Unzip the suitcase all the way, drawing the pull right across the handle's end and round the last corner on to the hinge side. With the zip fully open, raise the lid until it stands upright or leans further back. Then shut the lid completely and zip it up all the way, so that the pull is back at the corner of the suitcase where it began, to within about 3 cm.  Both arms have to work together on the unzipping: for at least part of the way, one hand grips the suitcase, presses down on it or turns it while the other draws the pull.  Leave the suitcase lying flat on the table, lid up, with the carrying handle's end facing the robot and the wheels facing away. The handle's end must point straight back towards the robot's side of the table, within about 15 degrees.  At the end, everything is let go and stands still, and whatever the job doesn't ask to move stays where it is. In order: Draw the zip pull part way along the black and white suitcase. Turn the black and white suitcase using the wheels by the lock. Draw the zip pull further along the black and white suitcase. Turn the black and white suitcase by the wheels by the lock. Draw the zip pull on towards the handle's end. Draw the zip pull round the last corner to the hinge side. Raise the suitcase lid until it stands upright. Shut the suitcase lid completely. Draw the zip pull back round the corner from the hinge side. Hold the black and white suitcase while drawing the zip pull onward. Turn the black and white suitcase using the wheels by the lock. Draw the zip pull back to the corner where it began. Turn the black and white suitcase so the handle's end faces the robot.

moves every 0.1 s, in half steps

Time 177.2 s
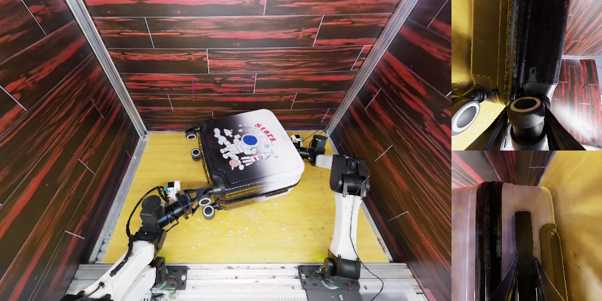C551 R567680398405512530512599496025 L476660323576519562513402515055

L505498494502502499460
L504498495502502499460
L505498494
L505498494
L504498495
L504498495
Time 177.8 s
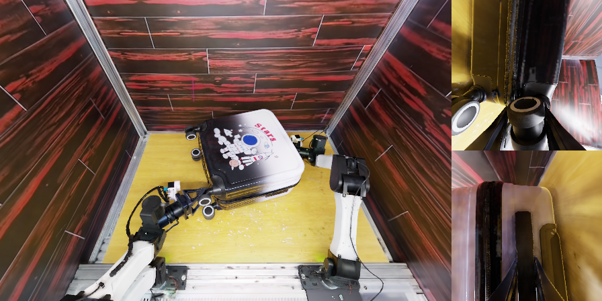C551 R567680398405512530512599496025 L476660323576519562513402515055

L504498495
L504498495
L502498496
L502498496
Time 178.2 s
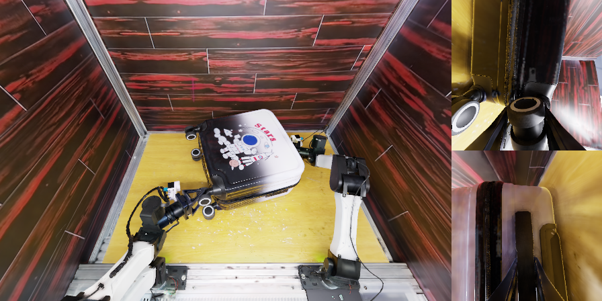C551 R567680398405512530512599496025 L476660323576519563512402515055

L502498496
L502498496
L502498496
L502498496
L502500496
L502500496
R501500494 L494498505503498500490
R503500490502498499490 L487494512503494500490
R502498486 L479494518504492499490
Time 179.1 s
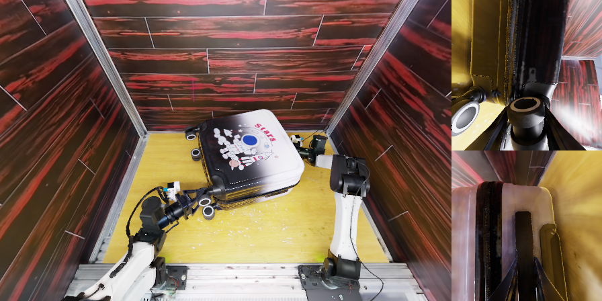C551 R567680398405513530512599497025 L475660323576518563512402514055

R504496482 L474492522504490499490
R504496475503502500490 L464490529506488498490
R504494472 L458490533507486500490
R504494465504506502490 L449488539510486500490
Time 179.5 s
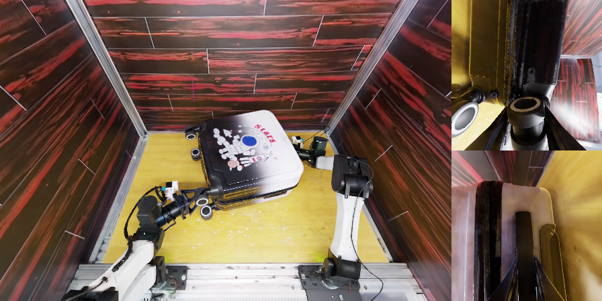C551 R567680395407515533514599497025 L473660323578516561510401513055

R502492462502506503490 L441486545510484500490
R501490450505510504490 L430486556510482500490
R498490447504512505490 L422486567510480500490
R497488438504514505490 L411486582507476500490
